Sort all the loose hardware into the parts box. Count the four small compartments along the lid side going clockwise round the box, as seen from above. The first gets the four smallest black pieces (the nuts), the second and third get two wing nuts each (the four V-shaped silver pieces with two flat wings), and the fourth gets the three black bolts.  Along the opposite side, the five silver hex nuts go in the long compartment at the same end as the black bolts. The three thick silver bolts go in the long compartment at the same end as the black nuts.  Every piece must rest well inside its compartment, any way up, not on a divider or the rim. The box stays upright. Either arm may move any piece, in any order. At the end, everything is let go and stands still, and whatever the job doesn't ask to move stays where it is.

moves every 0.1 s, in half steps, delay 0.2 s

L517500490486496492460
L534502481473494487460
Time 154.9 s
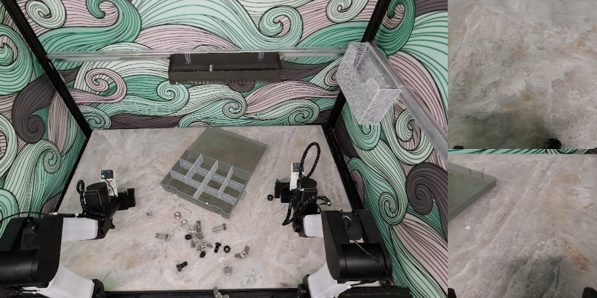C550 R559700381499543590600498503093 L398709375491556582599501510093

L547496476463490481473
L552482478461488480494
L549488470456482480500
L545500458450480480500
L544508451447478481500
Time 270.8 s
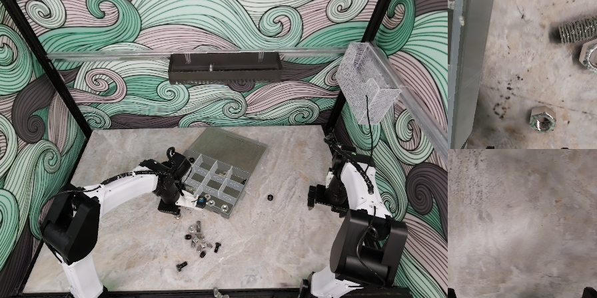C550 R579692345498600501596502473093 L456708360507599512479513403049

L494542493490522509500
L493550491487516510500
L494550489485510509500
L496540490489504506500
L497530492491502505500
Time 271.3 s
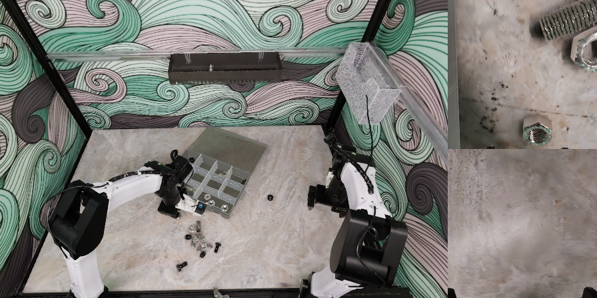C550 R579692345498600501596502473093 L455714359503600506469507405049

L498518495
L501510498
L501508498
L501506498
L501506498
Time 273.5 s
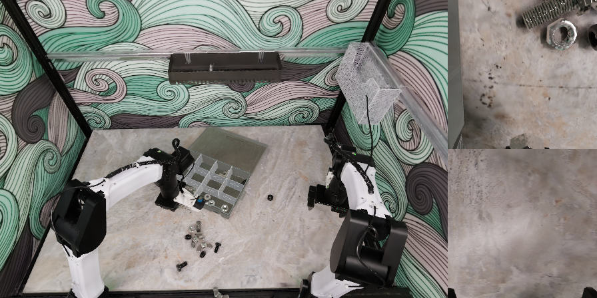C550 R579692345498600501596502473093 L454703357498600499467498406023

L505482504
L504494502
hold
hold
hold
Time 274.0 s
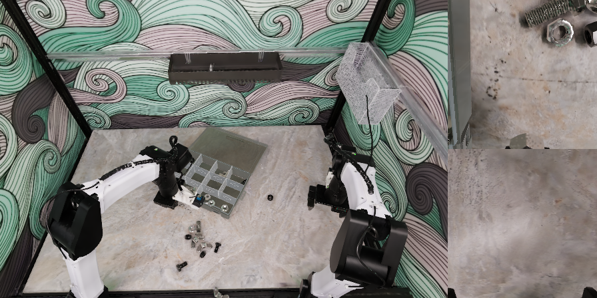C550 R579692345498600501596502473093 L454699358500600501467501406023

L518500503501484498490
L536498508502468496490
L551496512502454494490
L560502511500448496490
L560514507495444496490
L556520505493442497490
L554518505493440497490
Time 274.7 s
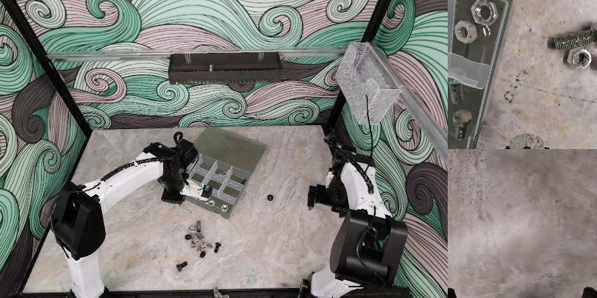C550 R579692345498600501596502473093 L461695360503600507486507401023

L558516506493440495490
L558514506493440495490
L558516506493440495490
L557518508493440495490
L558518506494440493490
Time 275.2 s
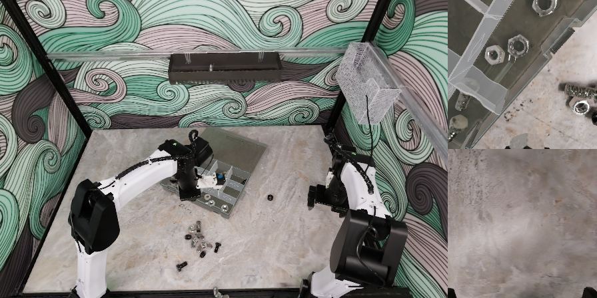C550 R579692345498600501596502473093 L471694362505600508520507402023

L558520506492440493490
L557520508492440493490
L559522509491442494490
L559524509491442494490
L556532505491442494490
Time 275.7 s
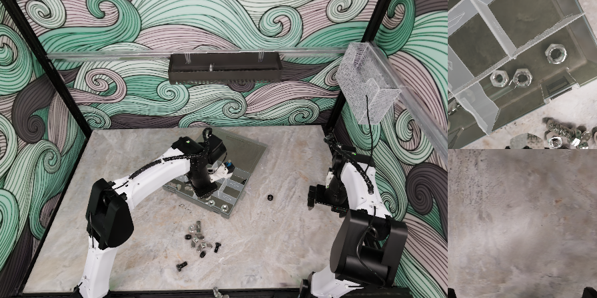C550 R579692345498600501596502473093 L481693363507599510552504415023

L552540504491444494490
L537558500489454500490
L524572499490466504490
L512582498488478508490
L507582499489486511490
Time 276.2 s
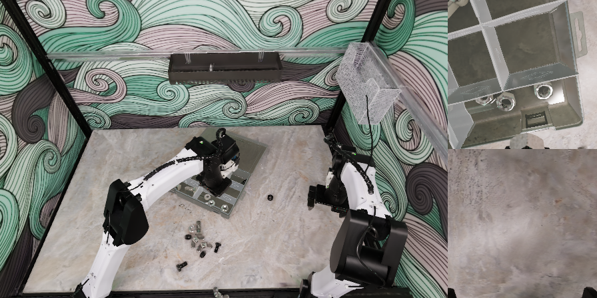C550 R579692345498600501596502473093 L489695364508599510575500434023

L507578499490492509490
L507572499492496510490
L507564499493498508490
L507558499493500506490
L507554499495500507490
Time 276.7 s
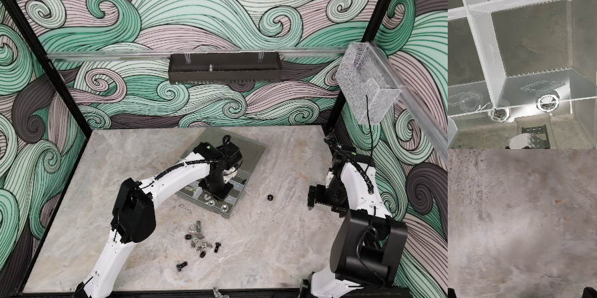C550 R579692345498600501596502473093 L489704363503600504580500440023

L507550499495500507490
L507552499495500507490
L507550499495500507490
L508542501
L510534502
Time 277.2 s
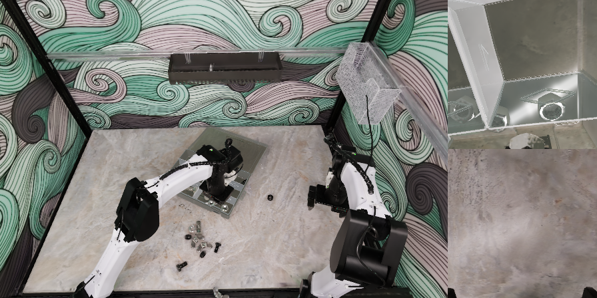C550 R579692345498600501596502473093 L489708363500600502580501440023

L510530502
L508530501
L507530499
L506528500
L504516500500500500514
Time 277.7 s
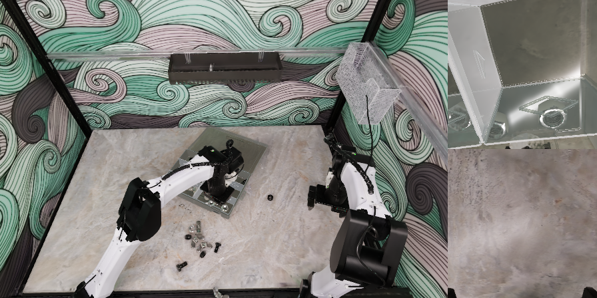C550 R579692345498600501596502473093 L489710363500600501580501440023

L504506502500498500506
L501500503501498498505
hold
hold
hold
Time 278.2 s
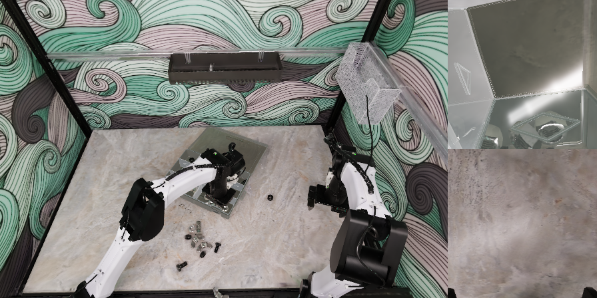C550 R579692345498600501596502473093 L490713363499600501580501440029

L494500498
L494500498
L494500498
L494500498
L496498498
L498496499
L499494502
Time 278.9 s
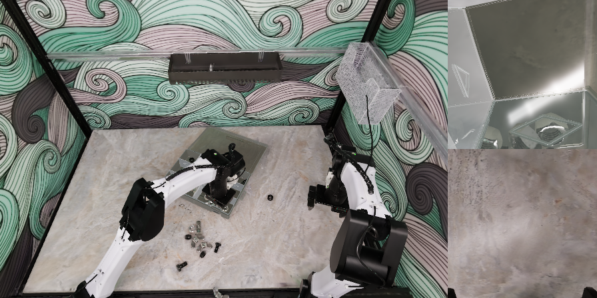C550 R579692345498600501596502473093 L490714363499600500580501440029

L500492500
L500494500
L503456503507500494500
L506420507514500486500
L507392505517512485500
L505378504517524485500
L484412485512536492492
L467452465510546497492
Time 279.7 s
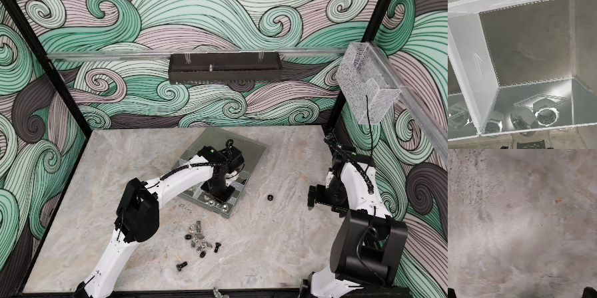C550 R579692345498600501596502473093 L491706363504600505579500439029

L450488447507552503500
L453504451508554501500
L466510462512556496500
L473512465516558493500
L472512467516558493500
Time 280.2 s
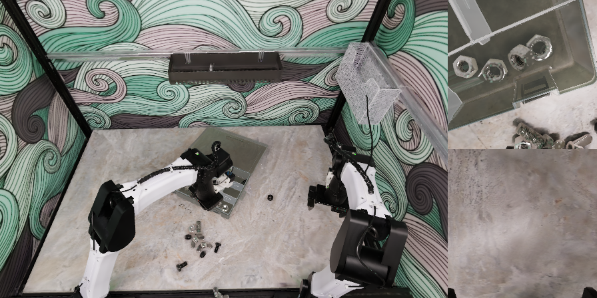C550 R579692345498600501596502473093 L480700354503600504562501421022

L475510466517558494500
L493502484516544493500
L494504487514542493500
L496504488513538494500
L484508481512538496500
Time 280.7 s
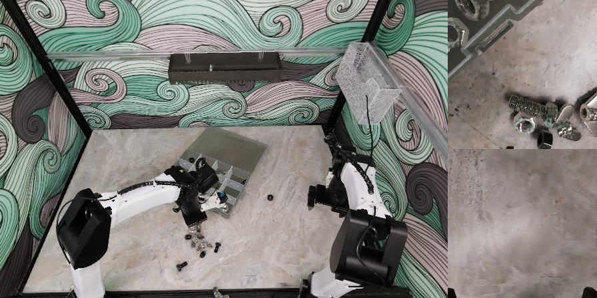C550 R579692345498600501596502473093 L472704345505600506536504407022

L494500489510528496500
L500498494510526496500
L502500496510522496500
L497504492507522499500
L497502490507520499500
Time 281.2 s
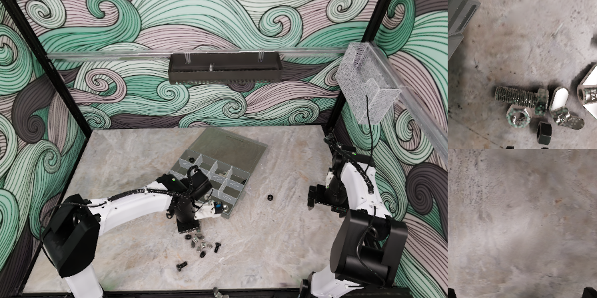C550 R579692345498600501596502473093 L468706341507599508520506402022

L500498494507520499500
L500500494508518497500
L499500493507518499500
L500500496507516499500
L504496500505512498500
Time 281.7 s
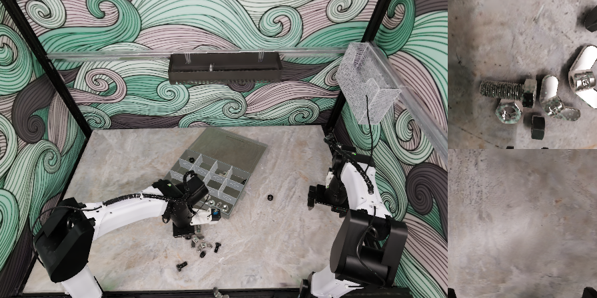C550 R579692345498600501596502473093 L466708339508599508511507401022

L507494503505508498500
L509494506505506498500
L509496506505506498500
L509494504505506498500
L507496503503504497500
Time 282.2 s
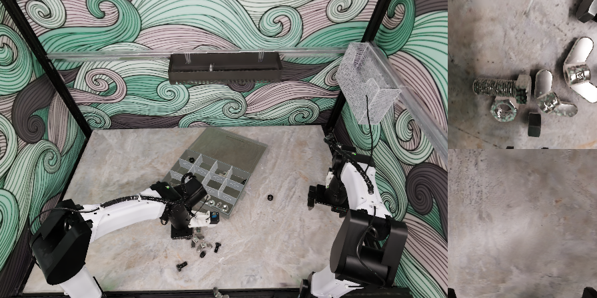C550 R579692345498600501596502473093 L466708338508599509508508401022

L506496502
hold
hold
hold
L496518498496502505500
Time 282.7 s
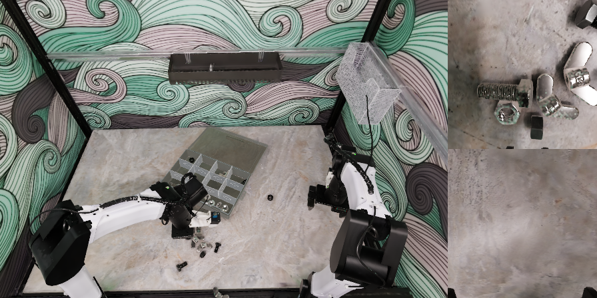C550 R579692345498600501596502473093 L467708338509599510505510401022

L493538495491504511500
L489554491487504516500
L486568488484502519500
L486560488484502517500
L489548491488500513500
L492532493492500510500
L494524493493500508500
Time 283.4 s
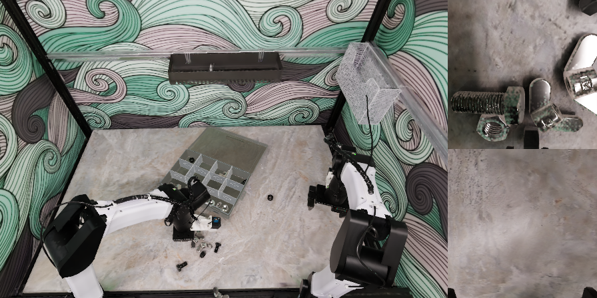C550 R579692345498600501596502473093 L465715337503600504503504400022

L492522493493500508500
L492520493493500506500
L493520495493500506500
L492520493493500506500
L493518495495500507478
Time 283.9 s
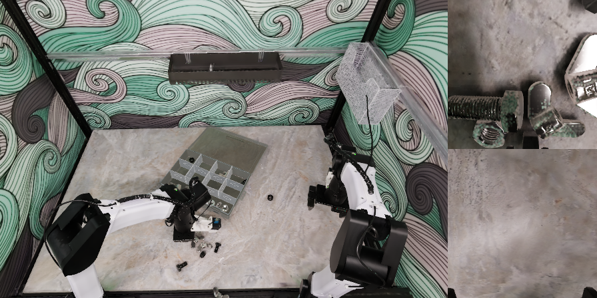C550 R579692345498600501596502473093 L465716337502600504503503400022

L497510497497500503478
L498504499499500502490
L498504499499500502490
L498468499499500502490
L498432499
L498394499
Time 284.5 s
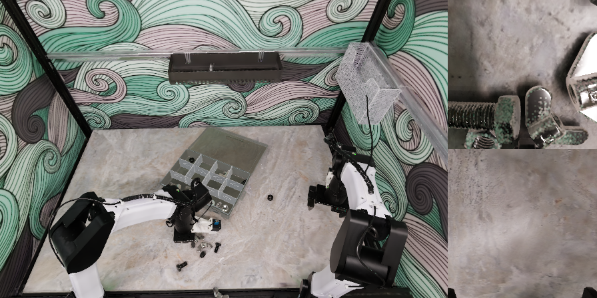C550 R579692345498600501596502473093 L465718337500600502503502400011

L502364501
L495390496
L489424489
L483462484
L486476488
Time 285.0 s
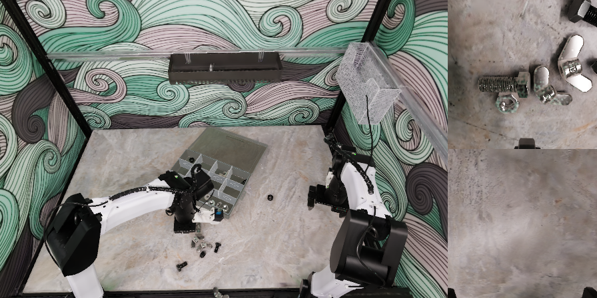C550 R579692345498600501596502473093 L467703339500600502503502400011

L494476493
L497476497
L498476499
L502478501
L503486503
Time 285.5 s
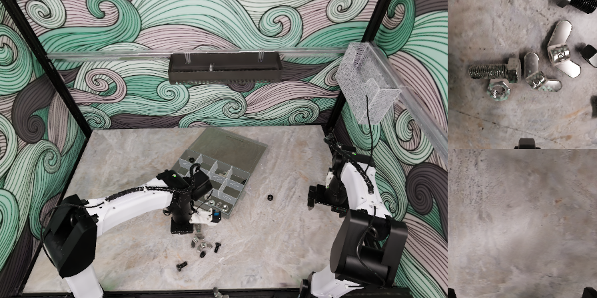C550 R579692345498600501596502473093 L465702337498600500503500400011

L503494503
hold
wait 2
L501498529503490497490
L503496557509480495490
L501496582512470492490
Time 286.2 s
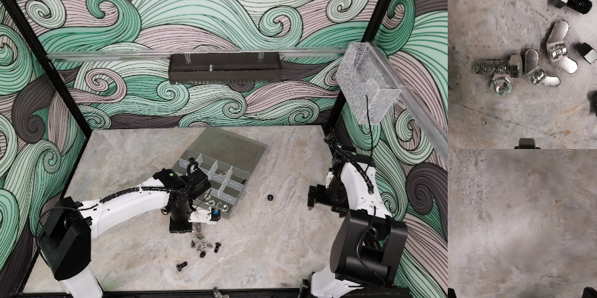C550 R579692345498600501596502473093 L465699337499600501503501400011

L496504595514464493490
L495514597511462494490
L498516594511462494490
L501514598512462492490
L503512600513462490490
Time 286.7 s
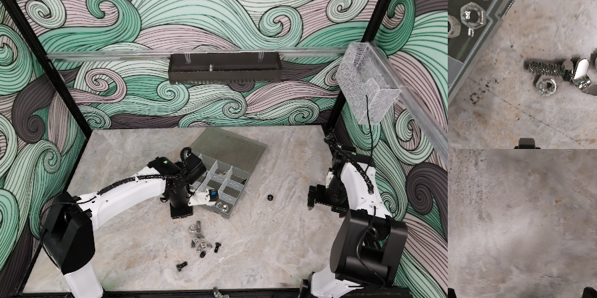C550 R579692345498600501596502473093 L464695350503599510519509402011

L502512602513462488490
L502514602513462488490
L499514603512462486490
L501512604512462486490
L500512606513462484490
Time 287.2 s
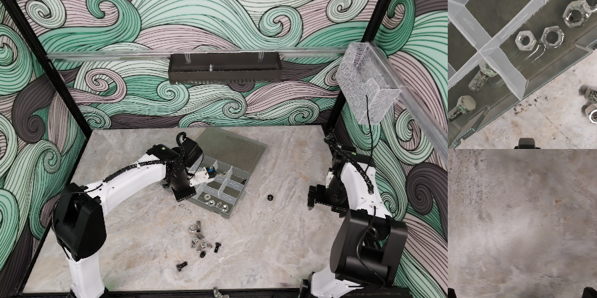C550 R579692345498600501596502473093 L464694366507598519540514409011

L502512607513462484490
L500512606514462482490
L500512606512462481490
L500512606513462479490
L501512608513464479490
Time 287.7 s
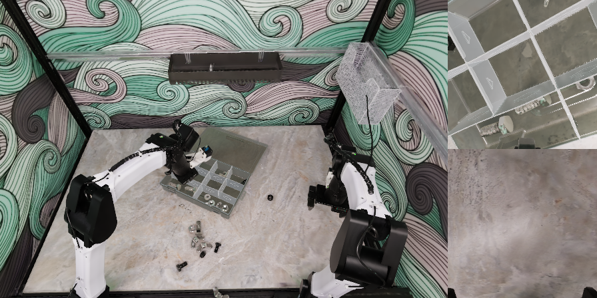C550 R579692345498600501596502473093 L463693383510595528559516421011

L501512608513464479490
L501512610512464477490
L500514608512464477490
L499516603512466477490
L499522592510470476490
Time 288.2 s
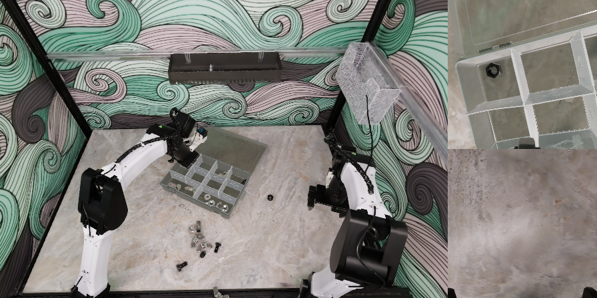C550 R579692345498600501596502473093 L463692400513592537576515437011

L500528584509472478490
L501540567506478481490
L503552557504482484490
L502562542500488489490
L502564533499492493490
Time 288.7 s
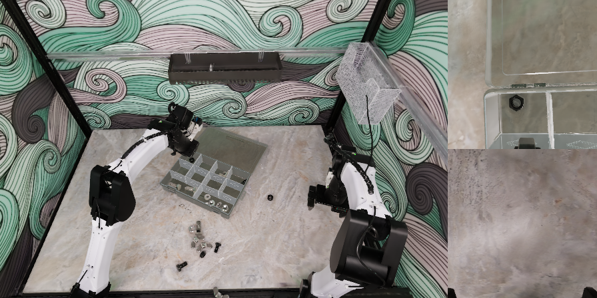C550 R579692345498600501596502473093 L462695412515589543586510450011

L501560529498494495490
L500552528500494496490
L498546527500494496490
L498540527500496494490
L498538525502496494490
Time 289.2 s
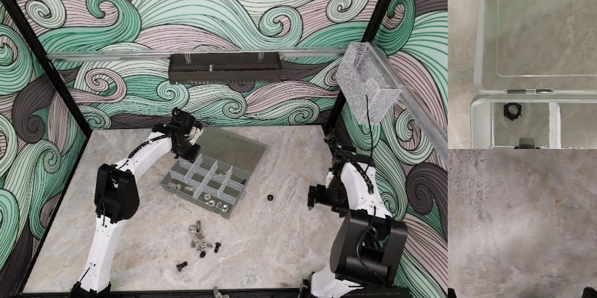C550 R579692345498600501596502473093 L463703413514591540588508453011

L498538525502496496490
L497542524
L495548522499496497490
L495542522
L495536522
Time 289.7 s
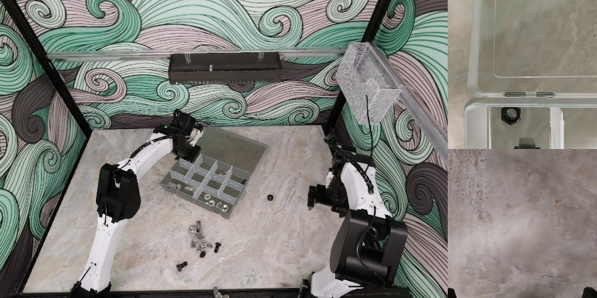C550 R579692345498600501596502473093 L463706413514591539588507453011

L497530523502496496490
L497524523502496494490
L495524522502496494490
L497522518
L497514514502498496514
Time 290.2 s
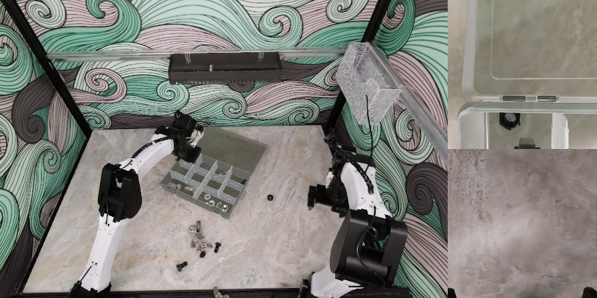C550 R579692345498600501596502473093 L463708414514591539588507453011

L501506507501500498506
L506498502
L504496500
hold
hold
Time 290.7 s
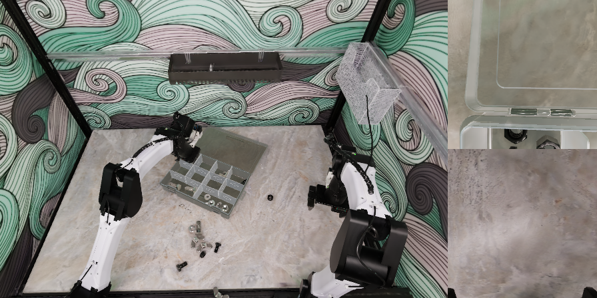C550 R579692345498600501596502473093 L462711416515591539589505454017

hold
L503460499507502499500
L503418503514502497500
L503400486511514505529
L504382469509526510529
L503392439506536517515
L506414412503542520500
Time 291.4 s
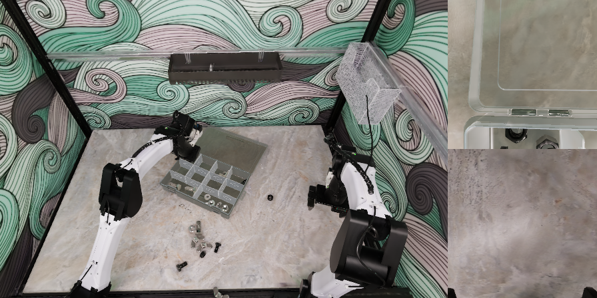C550 R579692345498600501596502473093 L462708416515590540588506453037

L508446391499546523500
L507474386497546524500
L505488392497546524500
L504490400498544521500
L504484405501544520500
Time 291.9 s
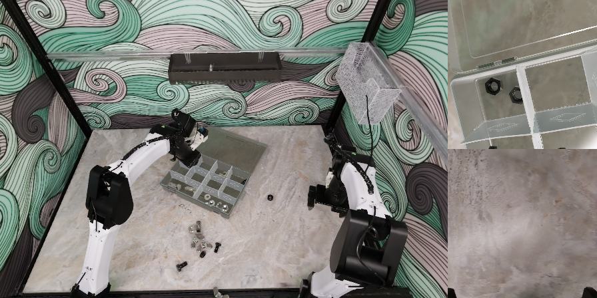C550 R579692345498600501596502473093 L464699402515593534573513433045

L505478407503546519500
L505478407504546517500
L503482406502546516500
L502486404500546515500
L500488403500546517500
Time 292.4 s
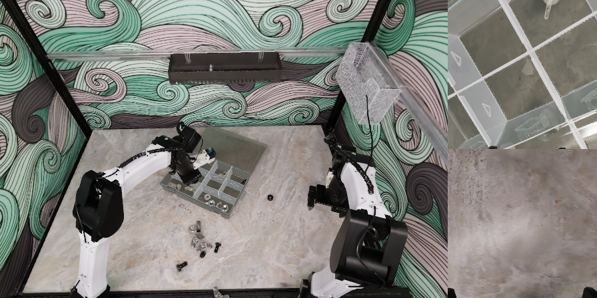C550 R579692345498600501596502473093 L466700384513596526550516415045

L499490400500546515500
L498492398498546514500
L496494399497546514500
L497496402497546514500
L491494425497534512500
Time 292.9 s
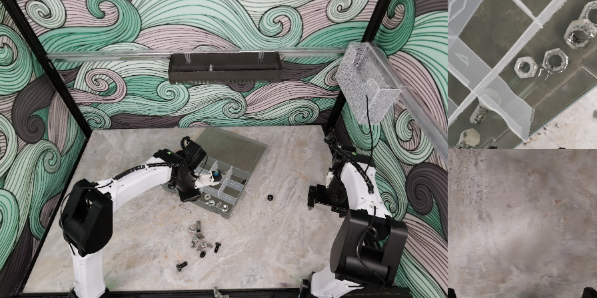C550 R579692345498600501596502473093 L469701367512597520524517404045

L490500429495532511500
L487502432495530511500
L484506429494528510500
L485502440494522509500
L486504454495520507500
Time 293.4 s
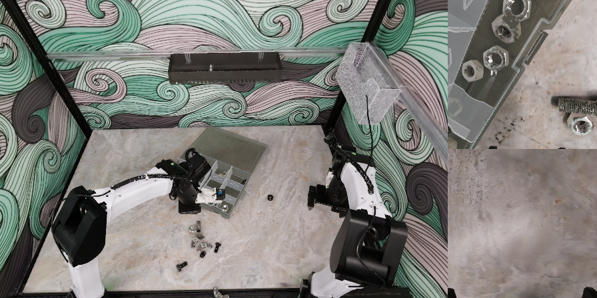C550 R579692345498600501596502473093 L471702356511598516503516401045

L484510459496518505500
L483514461496518505500
L487512462496518505500
L494506467497518503500
L493506469497516501500
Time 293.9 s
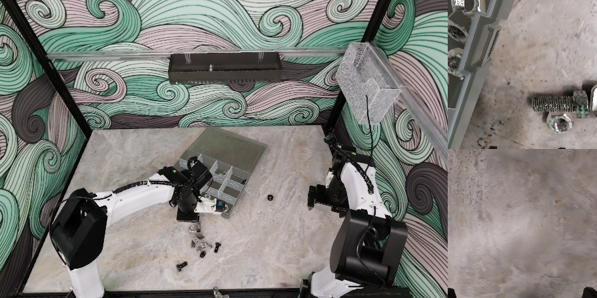C550 R579692345498600501596502473093 L470706351508599513493513401045

L492510467497516503500
L488510467496514505500
L490502470497512503500
L489500474497508503500
L486500475495506502500
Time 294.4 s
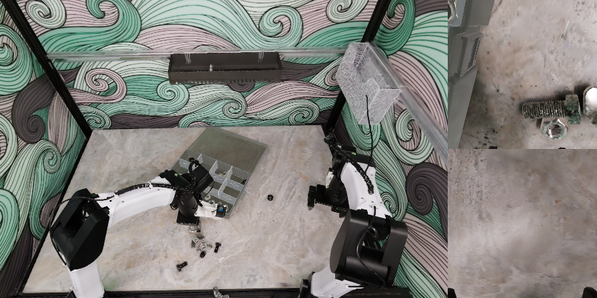C550 R579692345498600501596502473093 L471708349509599512487513402045

L486500475495506502500
L486500475495506502500
L486500475497506503500
L489496478
L493492486
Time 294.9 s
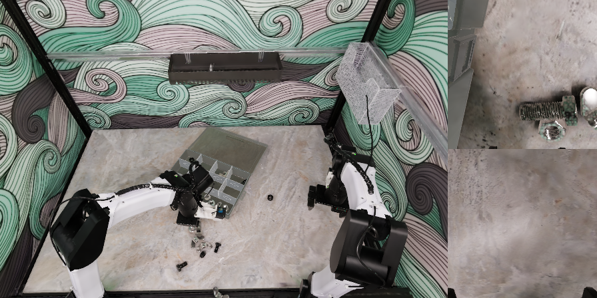C550 R579692345498600501596502473093 L471708349509599511485512402045

L497492492
L494500493
L495504496
L495504496
hold
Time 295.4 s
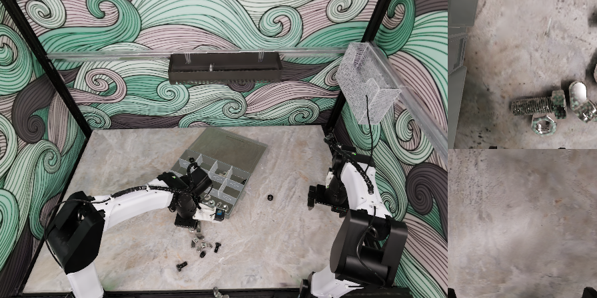C550 R579692345498600501596502473093 L471707347509599511483513402045

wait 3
L500508500497494501500
L498514499495488502500
L495530496491486505500
L494544493487486510500
L491558490484488513500
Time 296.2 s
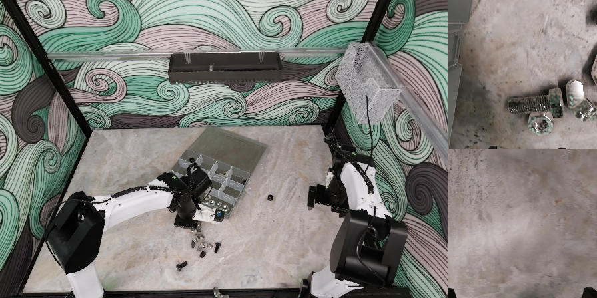C550 R579692345498600501596502473093 L470708346509599510484512402045

L489566489483492515500
L491554490487494512500
L492544493489496511500
L495532496493496508500
L495526496493496506500
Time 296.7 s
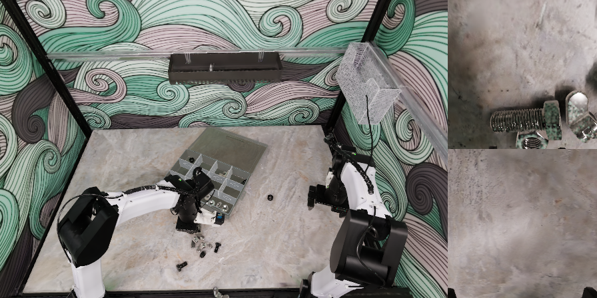C550 R579692345498600501596502473093 L469715345503600504488505401045

L497520497494496504500
L497518497496496505500
L496518498496496505500
L496518498496496505500
L498518499496496505460
L498512499497498503460
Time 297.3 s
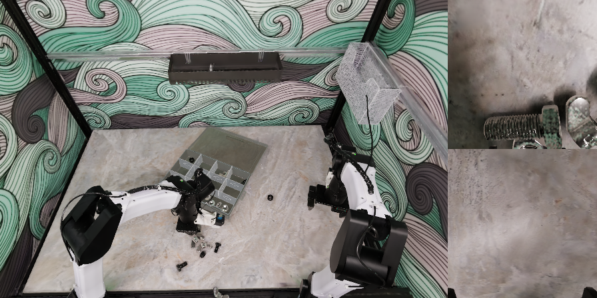C550 R579692345498600501596502473093 L468717344501600503488503401045

L501502503500498500476
L501502503500500500476
L501466503500500500476
L499430502
L501392503
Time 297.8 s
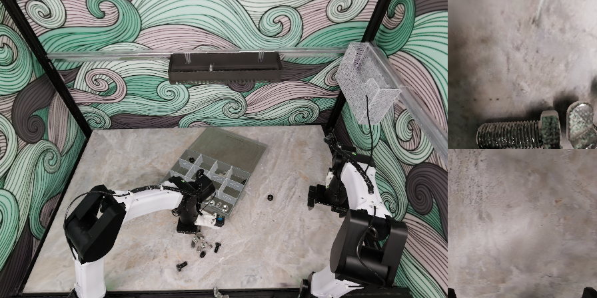C550 R579692345498600501596502473093 L468718344500600501489501401025

L501364503
L495390496
L489422489
L484458485
L489472489
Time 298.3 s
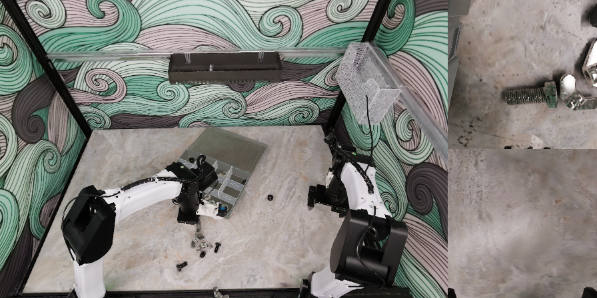C550 R579692345498600501596502473093 L470704346500600501490501401025

L495472496
L500472500504500495490
L503478503504500495490
L503486503
L505496504
